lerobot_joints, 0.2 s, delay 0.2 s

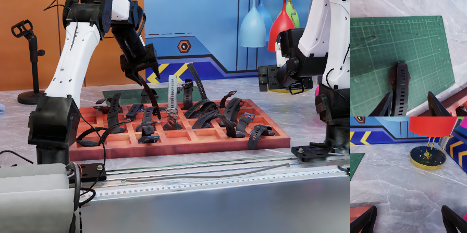R joints 4 89 19 46 11 3, 374 -317 82, 91 -15 -40, -14 -99 4, 96. L joints -25 140 121 -40 16 -18, 523 23 74, 35 -44 -83, -25 -90 37, 54. Camera -1071 299 471, 93 -21 -30, -22 -98 0
{"right_j1.pos": 3.6, "right_j2.pos": 89.0, "right_j3.pos": 19.2, "right_j4.pos": 45.9, "right_j5.pos": 11.0, "right_j6.pos": 2.7, "right_grip.pos": 100, "left_j1.pos": -24.7, "left_j2.pos": 139.7, "left_j3.pos": 121.3, "left_j4.pos": -40.3, "left_j5.pos": 15.7, "left_j6.pos": -18.3, "left_grip.pos": 56}

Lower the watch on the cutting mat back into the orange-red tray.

{"right_j1.pos": 3.6, "right_j2.pos": 89.0, "right_j3.pos": 19.2, "right_j4.pos": 45.9, "right_j5.pos": 11.0, "right_j6.pos": 2.7, "right_grip.pos": 100, "left_j1.pos": -24.6, "left_j2.pos": 142.0, "left_j3.pos": 120.9, "left_j4.pos": -38.3, "left_j5.pos": 15.2, "left_j6.pos": -18.6, "left_grip.pos": 48}
